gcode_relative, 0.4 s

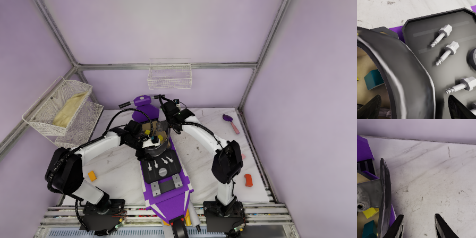R 397 -74 227, 66 -5 -75, 4 -99 11, 40. L 255 75 117, -1 -63 -78, -100 -5 5, 82. Camera -142 -89 869, 65 2 -76, 2 -100 -1

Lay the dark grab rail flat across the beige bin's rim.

T2 G91 G1 X-0.3 Y-0.4 Z0.0 A0.0 B0.0 C0.0 S82.0
